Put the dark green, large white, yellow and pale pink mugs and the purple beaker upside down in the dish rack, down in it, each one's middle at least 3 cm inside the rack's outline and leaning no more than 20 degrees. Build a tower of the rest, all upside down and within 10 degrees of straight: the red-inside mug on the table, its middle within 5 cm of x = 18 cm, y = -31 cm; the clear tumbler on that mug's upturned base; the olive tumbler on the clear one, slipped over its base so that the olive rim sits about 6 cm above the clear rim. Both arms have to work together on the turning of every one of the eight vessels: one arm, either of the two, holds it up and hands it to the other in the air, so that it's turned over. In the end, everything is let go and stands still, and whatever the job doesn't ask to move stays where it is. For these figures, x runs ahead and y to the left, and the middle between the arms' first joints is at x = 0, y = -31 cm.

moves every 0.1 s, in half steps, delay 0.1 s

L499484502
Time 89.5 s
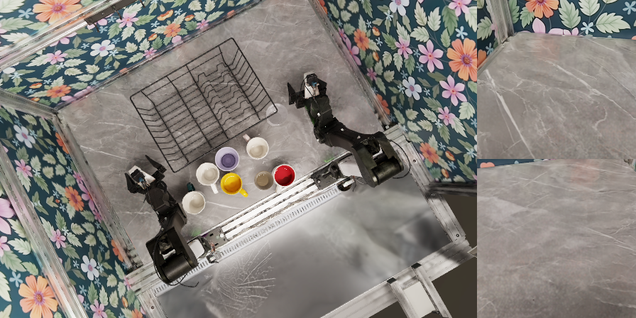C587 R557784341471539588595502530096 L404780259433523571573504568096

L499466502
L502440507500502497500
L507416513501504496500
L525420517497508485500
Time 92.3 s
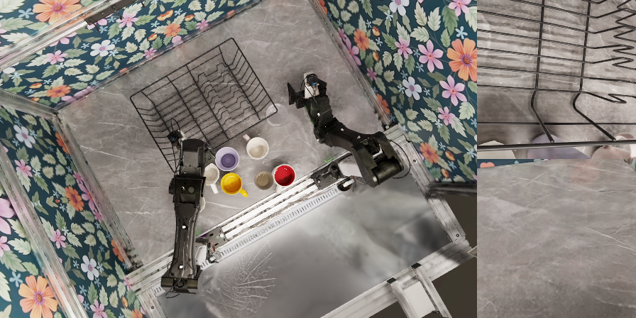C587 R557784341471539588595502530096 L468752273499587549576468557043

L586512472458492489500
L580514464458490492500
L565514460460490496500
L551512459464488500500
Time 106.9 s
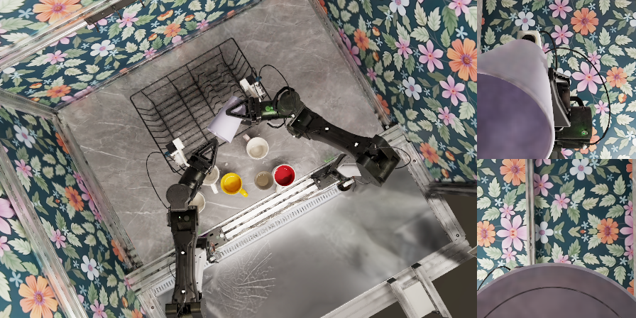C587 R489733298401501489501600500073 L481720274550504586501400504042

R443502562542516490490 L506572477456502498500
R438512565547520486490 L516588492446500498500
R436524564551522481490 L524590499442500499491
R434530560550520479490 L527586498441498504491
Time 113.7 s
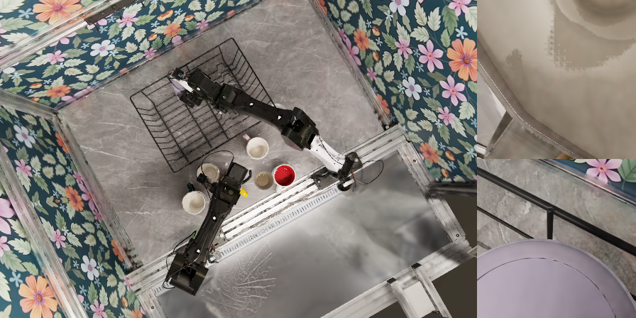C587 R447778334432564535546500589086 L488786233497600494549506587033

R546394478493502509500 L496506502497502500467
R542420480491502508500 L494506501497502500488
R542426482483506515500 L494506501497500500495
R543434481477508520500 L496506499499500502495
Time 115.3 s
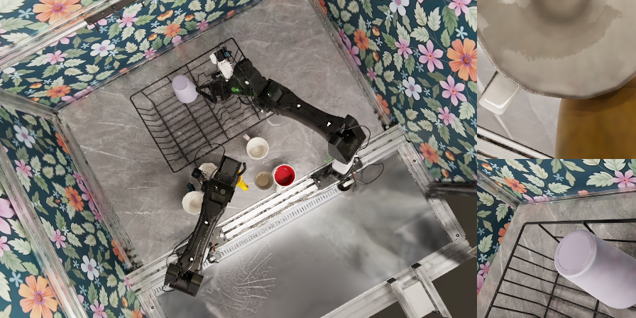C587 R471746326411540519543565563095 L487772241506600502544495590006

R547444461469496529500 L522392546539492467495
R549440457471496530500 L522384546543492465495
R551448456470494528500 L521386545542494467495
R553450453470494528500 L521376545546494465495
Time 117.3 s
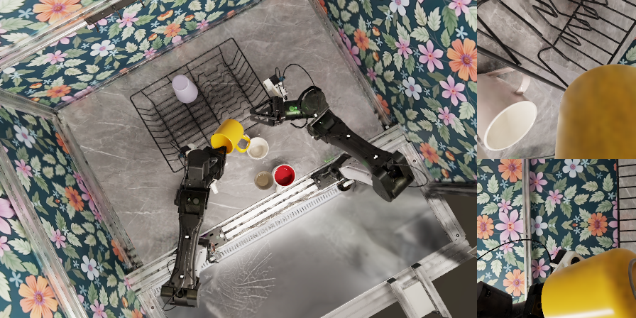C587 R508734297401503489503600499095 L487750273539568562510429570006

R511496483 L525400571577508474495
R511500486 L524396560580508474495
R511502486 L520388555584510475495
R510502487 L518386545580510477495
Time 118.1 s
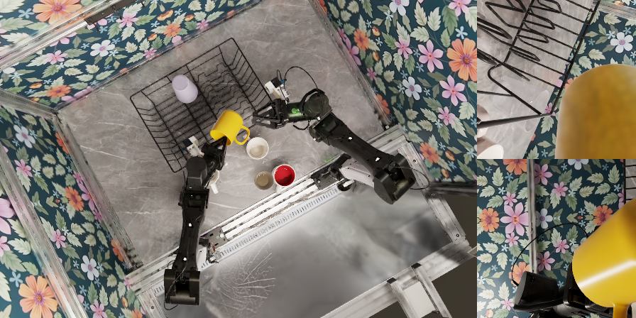C587 R509733294401501487501600498095 L487758282546540579499411546006

L518374509567512487495
L516372505567512487495
L514376501563512489495
L514380501556510491495
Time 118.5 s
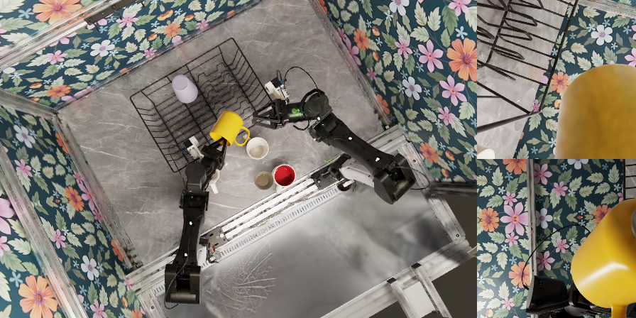C587 R509734294401501487501600498095 L487758282548530583496407536006

L516378505550510491495
L516380505547510492495
L516384505545510492495
L516390505543510494495
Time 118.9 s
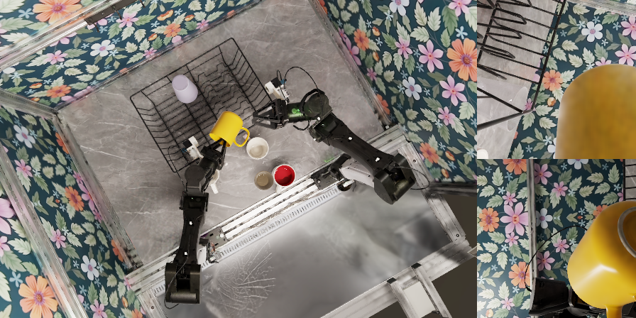C587 R509734294401501487501600498095 L487757282549525584495405531006

L515394504542508495495
L509402505538506497495
L506414505534502496495
L503426505530502498495
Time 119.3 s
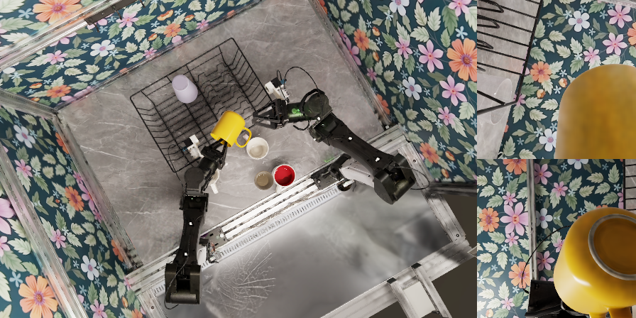C587 R509734294401501487501600498095 L488751282552518584494403525006

L502446504521500499495
L500470503513500500495
L499488502
hold
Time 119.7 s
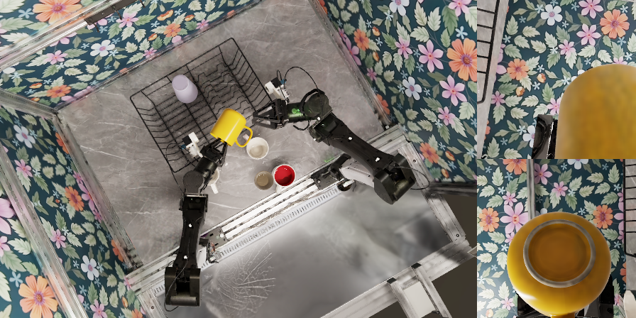C587 R509734294401501487501600498095 L489743282553508585493401514006

L499506502
L499506502
L499506502
L499506502
L499506502
L499506502
L499506502
L499506502
L499506502
R488500498 L499506502
R478498498 L499506502
R464498497 L499506502
R448496497 L500506500
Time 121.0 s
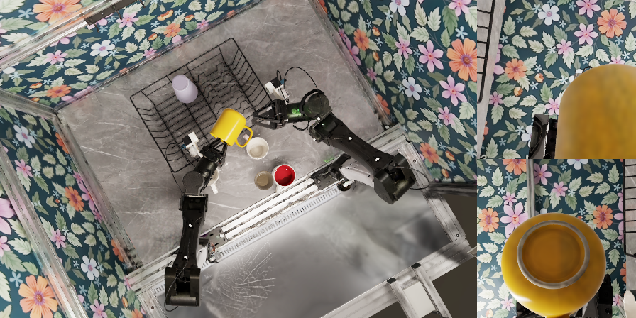C587 R509734294401502486502600498095 L489742282553507585493401513006

R437490499 L500506500
R433480500505506504500 L500506500
R432478502506506505500 L500504500
R433478503506506505500
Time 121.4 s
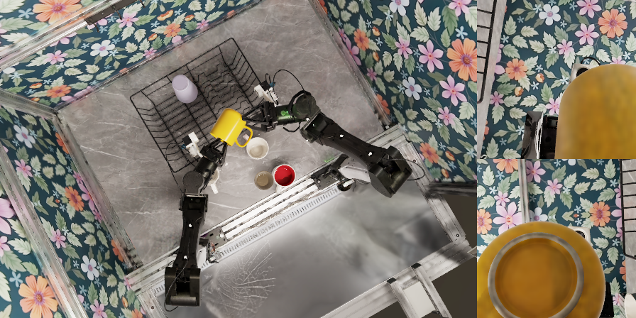C587 R500736292401504485504600496095 L489743282553508585493401513006

R439480505506506505500
R443482504506506505500
R453482504506504505500
R458482505506504505500
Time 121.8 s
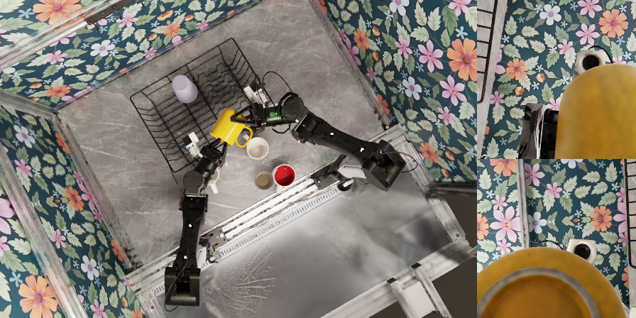C587 R492736291401504486505600496095 L489743282553508585493401514006

R471480505505504507500
R479480504505502507500
R484482500505502507500
R486482502505500507500
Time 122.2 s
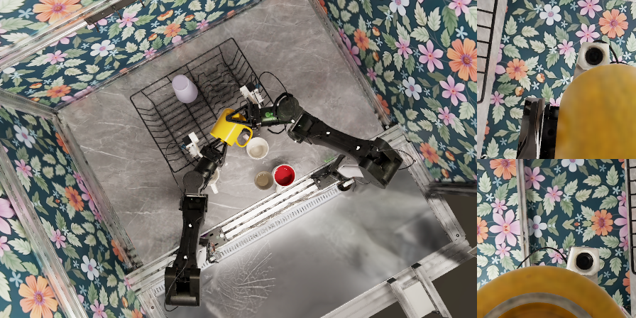C587 R490736292401504487504600496095 L489743282553508585493401514006

R486484502505500504460
R486484502505500504460
R488490498503500502460
R491492498503500502460
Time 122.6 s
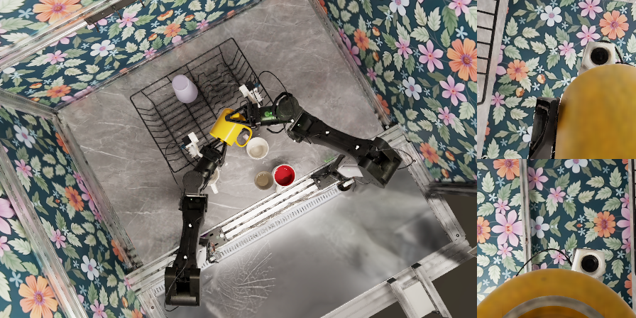C587 R489735292401503487503600497081 L488743282552508585493401514006

R494492498503500502460
R494492498
R497492498
R497494498 L503502500500500500527
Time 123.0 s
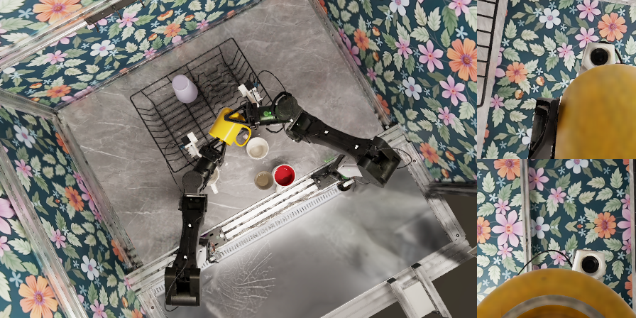C587 R488734292401503488503600498081 L488743282551508585493401513006

R500496497 L504504498500502500527
R500496497 L504506498497502500520
R508486503 L501518498493500499500
R508486503 L501518498493500499500
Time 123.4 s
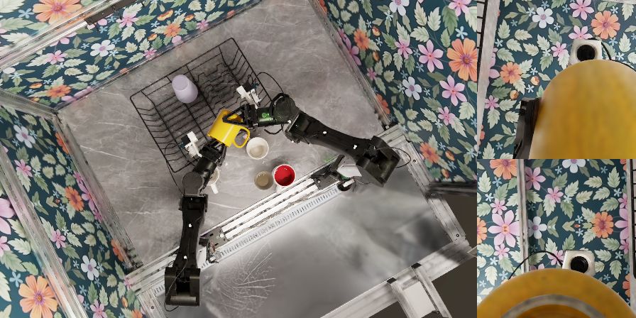C587 R487736291401504487504600498081 L488741283552505585493401510032

R508486503 L501518498493500499500
R506486502 L500518497493500499500
R504486501 L498518499493500499500
R508488509 L490516484493500499500
R512488520 L480516471493500499500
R511488519 L467518451492500501500
R505488509 L457516438492498504500
R493488515509500502490 L459526442485496509500
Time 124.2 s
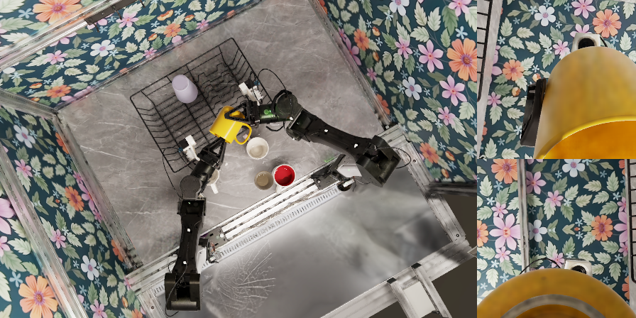C587 R489736294401504489504600498081 L486741278552506585493401511032

R485488529514502501490 L467540451479496514500
R460494540524506496490 L477562471468496521500
R442512551530510491490 L483580486458494528500
R426530548537510483490 L485580493454494532509
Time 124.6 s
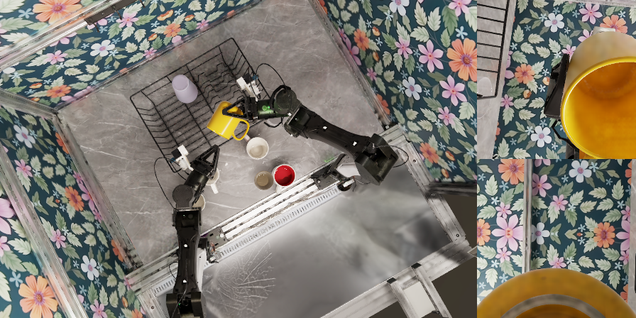C587 R486732298401503489502600506081 L481743272549514586499401517032

R418542545539512480490 L485566493457494535509
R435542527532510482490 L486556492466494529505
R434544519536508480490 L487564484462496531500
R430546521539508480490 L485568478460496534500
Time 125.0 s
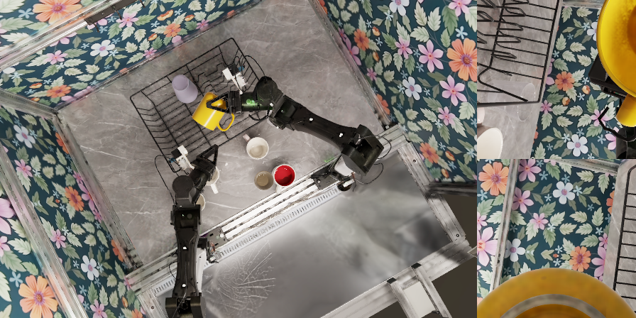C587 R475735305401510495509597524081 L480748272544534583513406532040

R441536519532506482490 L485554480468498528500
R439542515536506480490 L485550470468500531500
R436550513539506477490 L482556462463502534500
R423554513546504475490 L483552453459506539500
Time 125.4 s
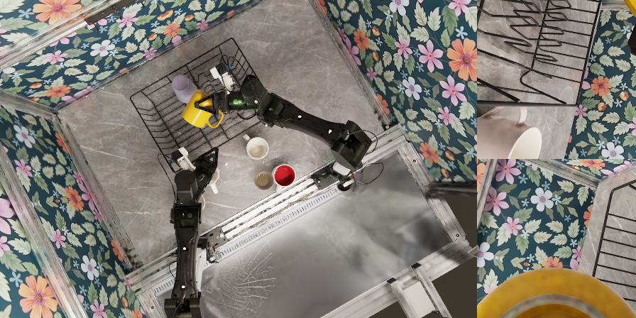C587 R465739308402518499517590540081 L479754269539550577525414544040

R420562510550502473490 L481550447456508542500
R428570507549502470490 L478552434455510543500
R432572505551500469490 L477552426452512544500
R438572501551498469490 L474548418451514543500
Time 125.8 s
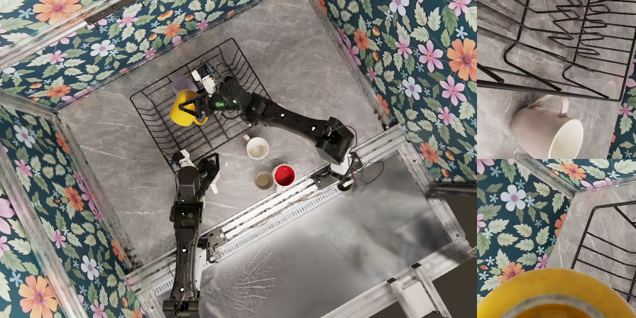C587 R453745310404528505525576560081 L478757264532568566542427554040

R440570498551496469490 L472544414451516543500
R445572495551496469490 L471536408451520543500
R448574492549494467490 L470532402451522543500
R453576488550492466490 L469524398450524540500
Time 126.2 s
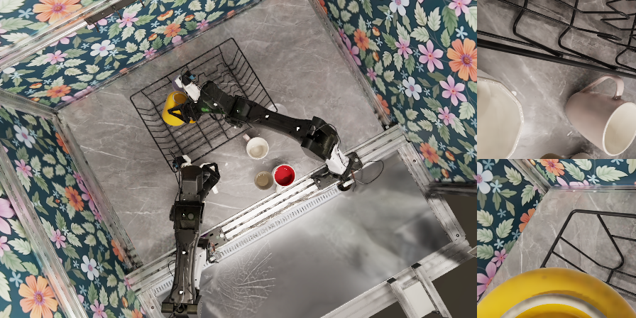C587 R443753310408538511532555577081 L476760255523583551559447561040

R457578486549490465490 L465520396450524540500
R464578484547490466490 L465514393452524538500
R470574483543490468490 L467510397453524537500
R480562487534492473490 L470508412459520529500
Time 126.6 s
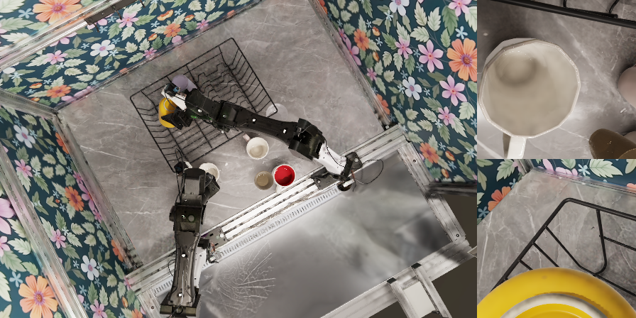C587 R436762308413548515533532589081 L473760244513593534574468559040

R483552489529494477490 L470506422463516524500
R487544490525494479490 L472504429467514522500
R487538490522494482490 L476502434469512519500
R489536488518496484490 L478500441473510517500
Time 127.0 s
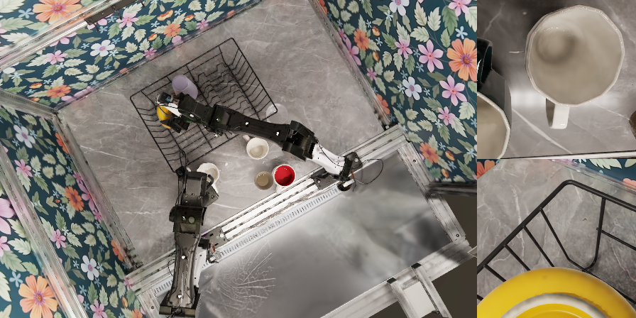C587 R433768307418553519532515594081 L470759236507597522581482556040

R492536488514496486490 L480502451476508514500
R493536487511496486490 L481502454479506514500
R493534487510496487490 L484500456479506514500
R493534487510496487490 L484498456479506514500
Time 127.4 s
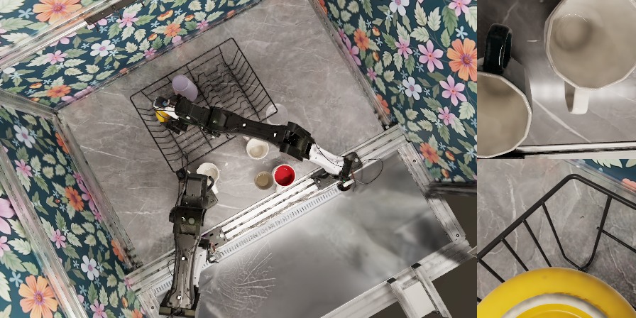C587 R432770306420556521530507595081 L469758233503599516584489553040

R491534485512496489490 L482498458480506512500
R493530487507498491490 L482500462481504511500
R494526488503500492490 L483502466483502509500
R497522490502500494490 L487502472485500509500
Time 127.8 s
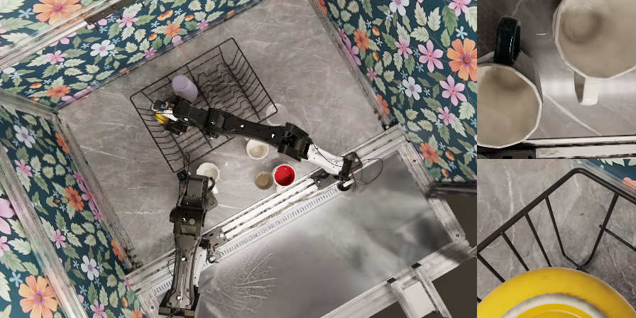C587 R431772306421557522528502596081 L469758231501599513586492550040

R496518492 L487504474487500507500
R496518492 L487504474487498507500
R496518492 L489504476488498506500
R497518490 L489502478491498505500
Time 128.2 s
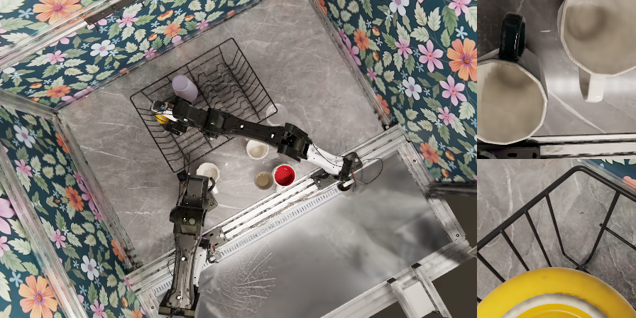C587 R431772306421558522528501596081 L468758229500599511587495550040

R499514492 L491500485493498505500
R501508496 L495500491
L498500496
hold
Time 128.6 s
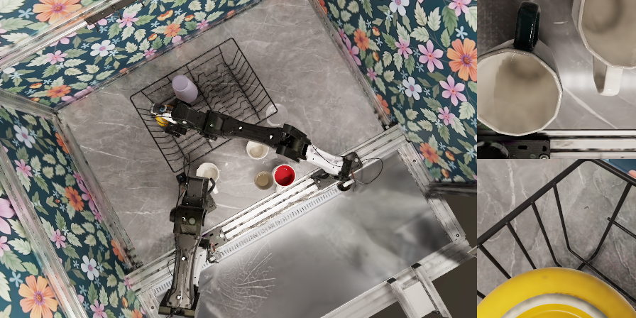C587 R431774304422559522528501596081 L467758227498600507587499550040

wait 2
R500502503498500499490 L501518506497500498500
R498504503496500499490 L501534511494500498500
R498512503495500496490 L502562514490500497500
R498522503494500495490 L503582515487500497500
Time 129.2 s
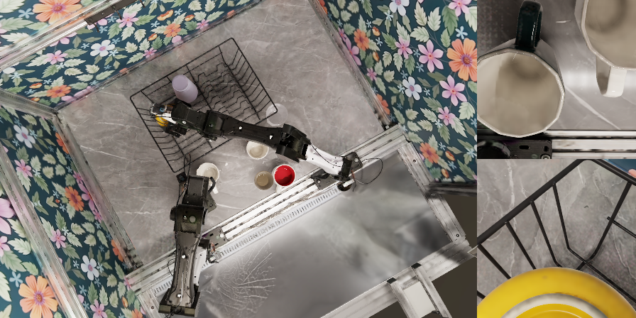C587 R430774304423559522528501596081 L467760227497600505587500550040

R500536503493500492490 L502592514490500497500
R503546502493500492490 L503594515494502495500
R503544502493500492490 L503586515
R503538502495500493490 L506576515502502494500
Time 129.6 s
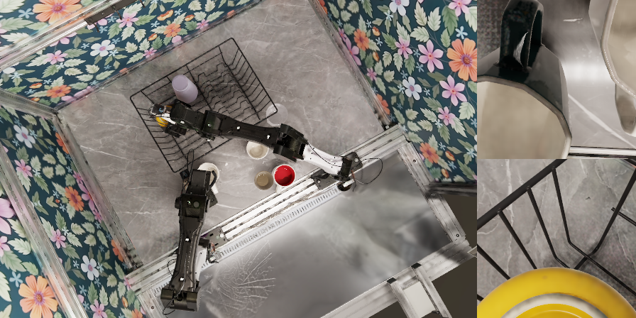C587 R430779304424562522528501596081 L466774228496600496586505550040

R503528502494500495490 L506558515507502495500
R503520502495502496490 L506548512507500495500
R502514504 L505532509505500494500
R503516502 L505520507
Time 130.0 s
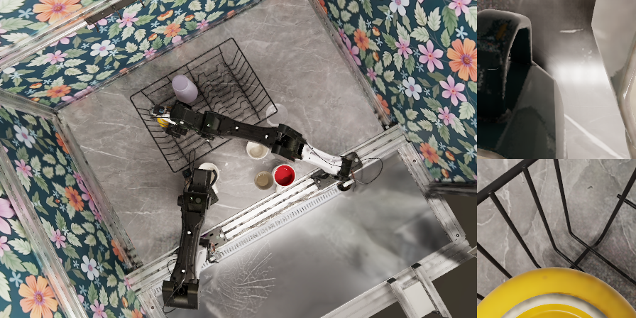C587 R430782304426563521528501596081 L466782229497600497586504550040

R503516502494500498514 L505512504501500496460
R503514502494500498514 L504512498500502497460
R503516502494500498513 L504512495498502496482
R507522501494500495500 L502512494497502498495
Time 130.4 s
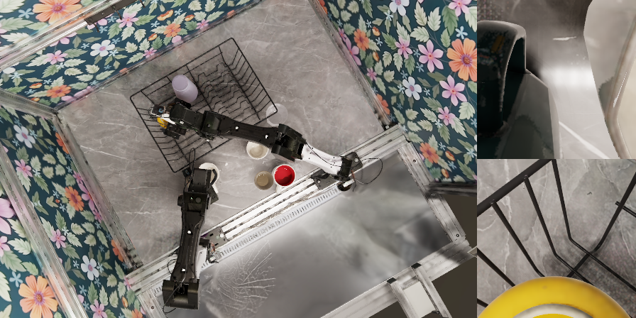C587 R429780305424561522528501596093 L467782230498600499586502550007

R512534497495500491500 L502512494497502498495
R512534497495500491500 L502510494497500498495
R512534497495500491500 L502510494
R512534497496500489500 L499512494
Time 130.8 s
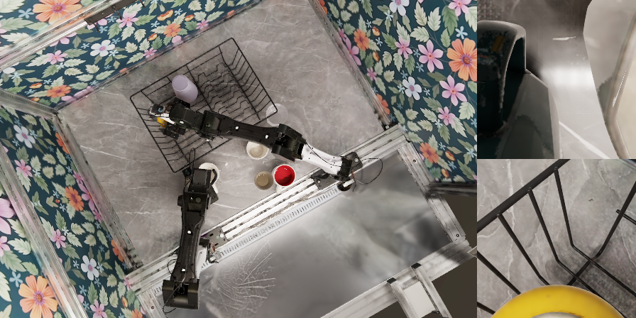C587 R429780304423561521528502596094 L467782230498600499587502550007

R518516497497500490500 L499510494
R521496496498500493500 L501510493
R529464495 L501494493
R534420496498502503500 L501478493
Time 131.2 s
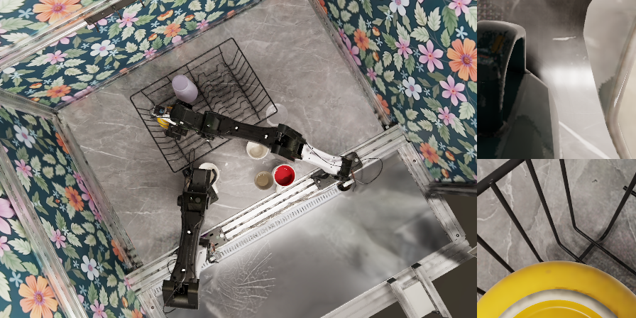C587 R431785303427565519527503596094 L467782230498600499587502550007

R536380503494506513500 L500450497502496494495
R537356509490508523500 L500422497503494490494
R532356518484512533500 L497398500511488483494
R528370525477514538500 L498386499520484478494
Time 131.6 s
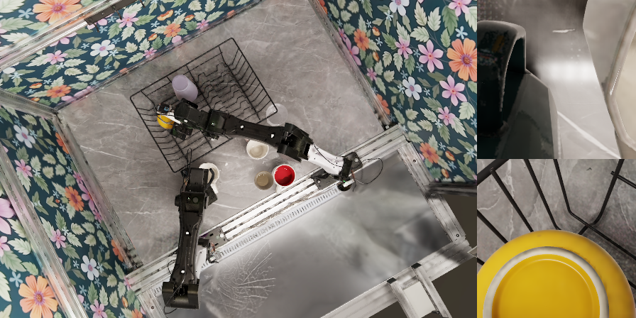C587 R437778303427567518530508595094 L467778230502600499585499552007

R526384528471514543500 L500386490525482472495
R523390529468514546500 L502388484526480467495
R527386524466514549500 L507388482530482465494
R527374521468512553500 L511386483535482466494
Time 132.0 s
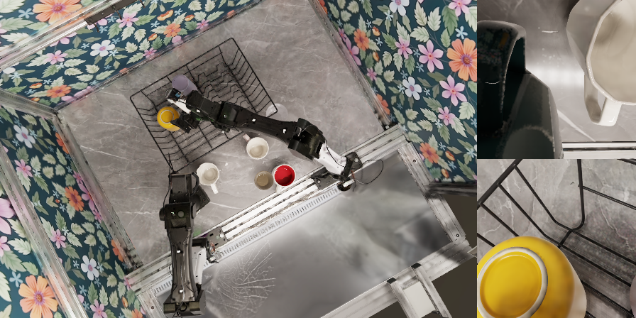C587 R443771309422560515537527589094 L464764230514598511577482562007

R513380510479506545500 L516412487528490474494
R517376508480506548500 L520410488532492477494
R525378507477504548500 L521404486536492475494
R526396503482504539500 L516416492533492481494
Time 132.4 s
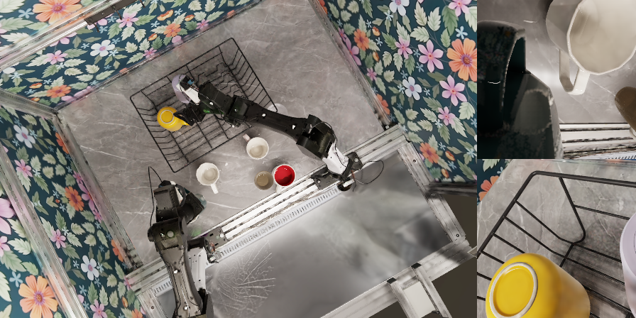C587 R448765312414550512538546580094 L464753227524594524567466566007

R533386506479504542500 L517414511542492482494
R542380508478504547500 L519418528543494481494
R557382502475502547500 L512422558547492479494
R560380502474500548500 L505422586553490481494
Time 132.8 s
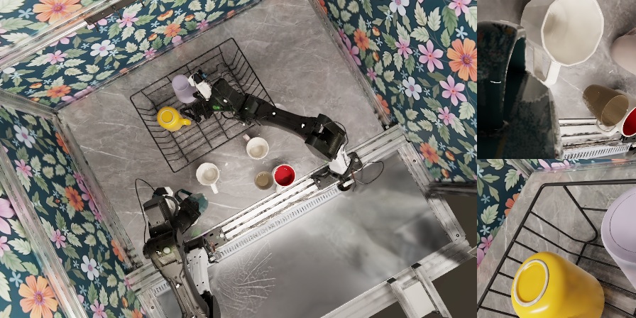C587 R455760313409541508535562570094 L464745227530588537559452565007

R548384497482498545500 L505430591551492484494
R546390491484496543500 L504436601549494483494
R548396485483496540500 L506444607546496481494
R557402484482494539500 L507448616546496481494
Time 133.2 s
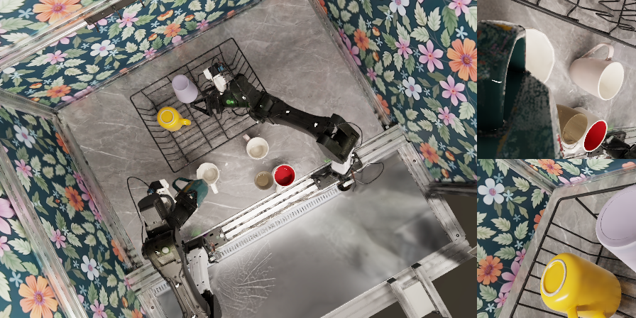C587 R463753314404529506527577559094 L464741238533579552551439560007

R543408488491496534500 L509446594542498485494
R549406483491494534500 L514436595547500483494
R560410476490494535500 L517428601549500480494
R574414472485492534500 L521428609550502479494
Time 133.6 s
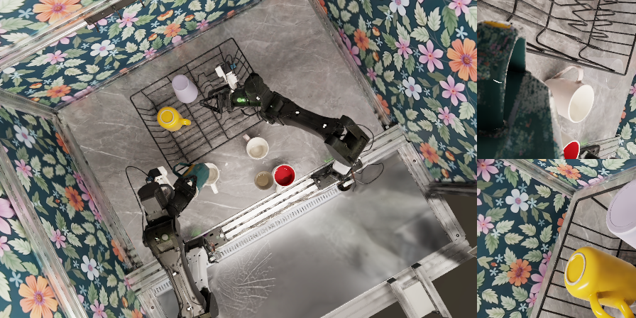C587 R471749313402520502518585549094 L464741250536571561544430555007

R579412471484492536500 L527424611553506476494
R581412465486490537500 L530416606554508474494
R582418458486488537500 L534408601557508474494
R583424454487486536500 L540404591557512474494
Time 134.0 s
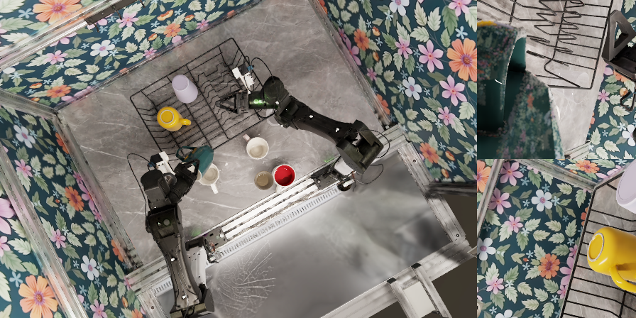C587 R483746310400510499509593536094 L466741263542559569535419548007

R584428449489484533500 L542400582557514474494
R586432446489484530500 L545396575557516474494
R561436456497486526500 L536400557551514481494
R556442455498486524500 L544398548552518480494
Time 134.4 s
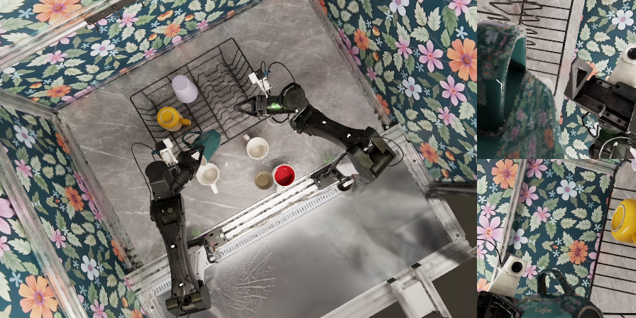C587 R496743304400500493498597524094 L470739273550545574525411537007

R553450456498488522500 L544398541550518479494
R562462455498488519500 L550402537550520479494
R552458460501490518500 L545404531547520483494
R543456465505492517500 L544402522545520485494
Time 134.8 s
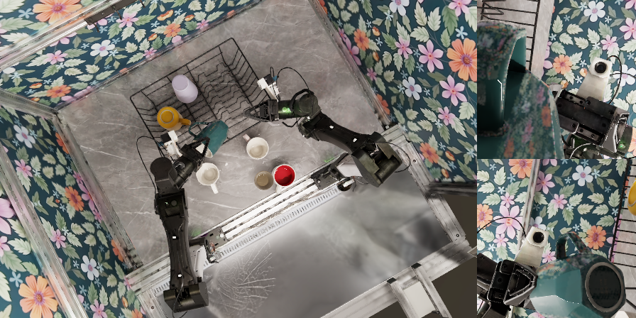C587 R504741299401494488492598517094 L475737279557533576516406529007

R536462467506494515500 L543400516545520485494
R532466472507494513500 L542406511544520486494
R527468476506496512500 L539410508543520488494
R523470480507496511500 L533412506540518491494
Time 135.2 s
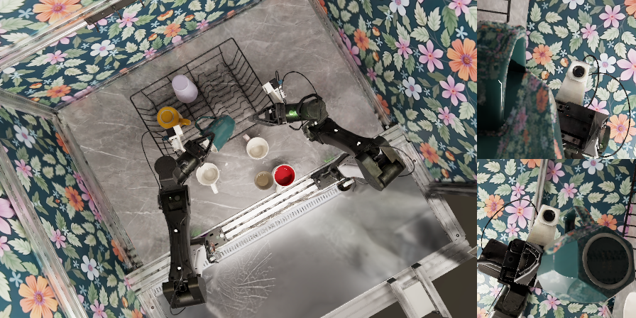C587 R509740295402490485488598513094 L479735282563523574510403521007

R518470484510498510500 L532412502540516491494
R513470487510500510500 L532414498539516493494
R510470490510502510500 L535418495539518493494
R509472492511502509500 L532420495536516493494
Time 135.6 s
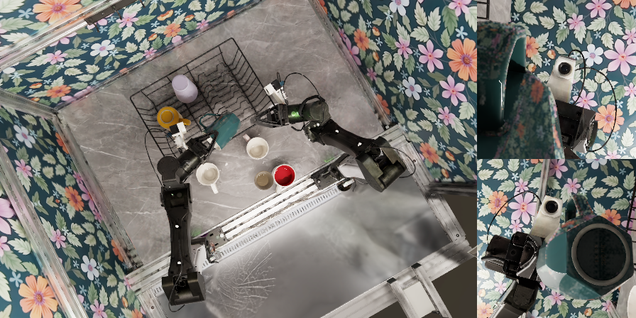C587 R510740294402489483487598512094 L482733283567516573505402516007

R509472492511502509500 L525424494534512496494
R508472493511502509500 L518424494532510498494
R507478495509502507500 L515426494531508499494
R504488498506502505500 L513428493530508501494
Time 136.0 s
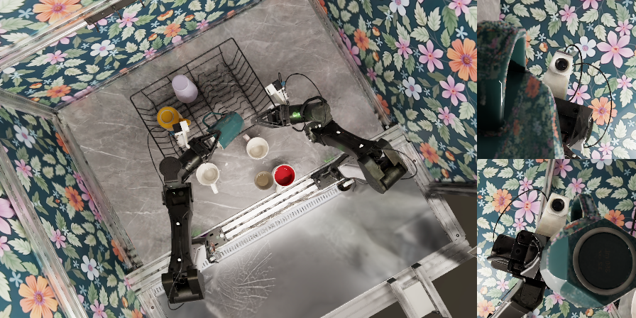C587 R511738293402487483485598514094 L484732283569512571503401514007

L512432494529508502494
L512436494527506501494
L508442496526504503494
L504448498522502502494
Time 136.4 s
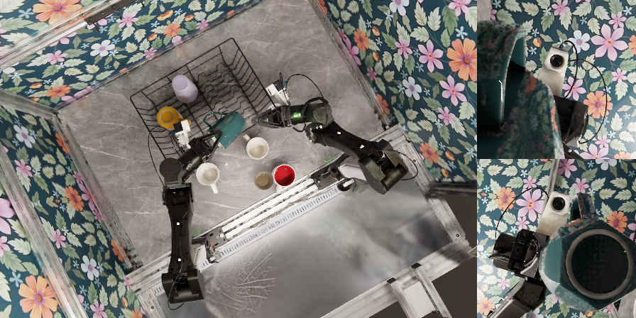C587 R511737293402486483484597516094 L485729283571509570503400510007

L500456500519500502494
L498468499513498503494
L498484499506498502494
L498494499
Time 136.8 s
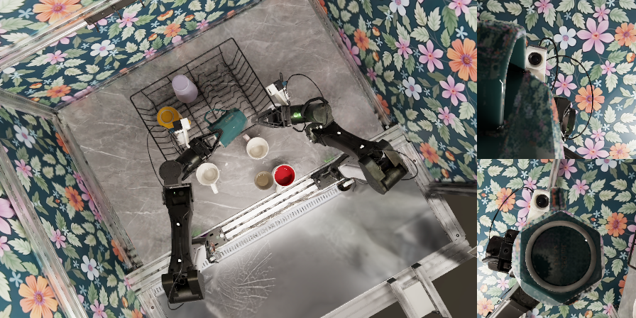C587 R511737293402486483484597516094 L485724283572503569503400501007

hold
hold
L497504500
L499506502
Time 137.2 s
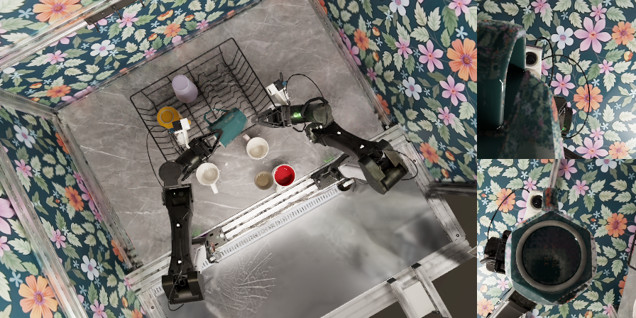C587 R511737293402486484483597516094 L485723282572503569503400500007

L499506502
L499506502
L499504502
hold
